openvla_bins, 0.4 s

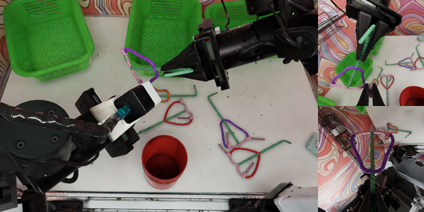R 19 -64 389, -90 24 36, 39 80 45, 7. L -29 -11 376, 66 -49 57, 55 83 7, 4. Camera 690, 3 -45 -89

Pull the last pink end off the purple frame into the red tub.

140 106 154 147 145 129 14 128 137 131 125 122 134 1
